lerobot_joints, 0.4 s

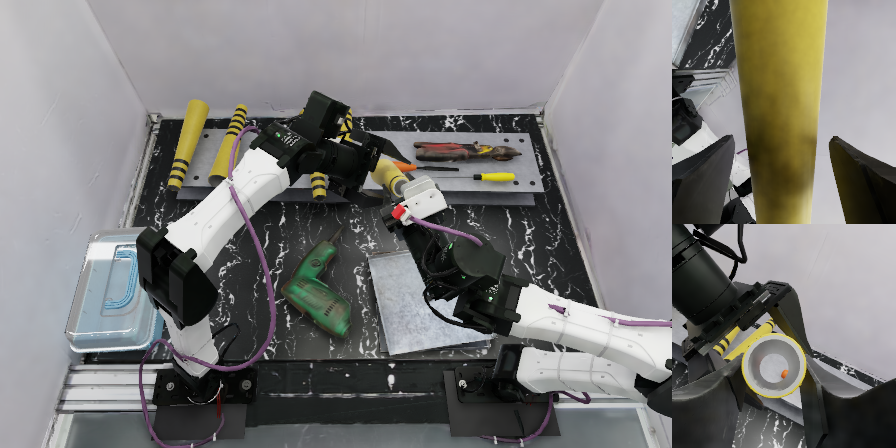R joints 66 57 46 25 44 -27, 245 -64 363, 92 36 18, 29 -90 32, 35. L joints -38 104 106 -48 28 -98, 306 -67 296, 21 -75 -63, 69 -35 64, 71. Camera -174 33 940, 51 1 -86, 0 -100 -1
{"right_j1.pos": 66.0, "right_j2.pos": 57.4, "right_j3.pos": 45.5, "right_j4.pos": 24.9, "right_j5.pos": 44.2, "right_j6.pos": -27.3, "right_grip.pos": 39, "left_j1.pos": -38.0, "left_j2.pos": 104.2, "left_j3.pos": 105.8, "left_j4.pos": -48.4, "left_j5.pos": 27.9, "left_j6.pos": -98.1, "left_grip.pos": 79}

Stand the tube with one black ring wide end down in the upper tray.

{"right_j1.pos": 66.0, "right_j2.pos": 57.4, "right_j3.pos": 45.5, "right_j4.pos": 25.0, "right_j5.pos": 44.2, "right_j6.pos": -27.3, "right_grip.pos": 0, "left_j1.pos": -31.5, "left_j2.pos": 101.8, "left_j3.pos": 105.8, "left_j4.pos": -53.5, "left_j5.pos": 32.2, "left_j6.pos": -92.5, "left_grip.pos": 80}
